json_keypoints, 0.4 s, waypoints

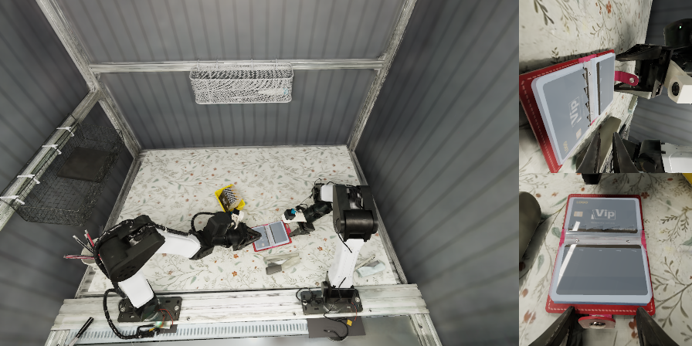R 269 -196 15, -16 72 -67, 97 23 1, 54. L 222 -62 56, 19 -87 -45, 11 -44 89, 12. Camera -137 -67 886, 63 -1 -78, -4 -100 -1
{"right": {"points": [288.8, -282.7, 96.0, 233.1, -204.6, 14.9, 305.4, -187.6, 15.6]}, "left": {"points": [199.1, 42.0, 110.8, 224.2, -69.5, 70.9, 220.6, -55.3, 42.0]}}

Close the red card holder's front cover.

{"right": {"points": [287.6, -281.8, 94.5, 229.9, -205.8, 12.6, 302.9, -188.0, 12.1]}, "left": {"points": [188.5, 83.5, 109.6, 212.8, -27.8, 65.5, 207.5, -4.4, 26.9]}}
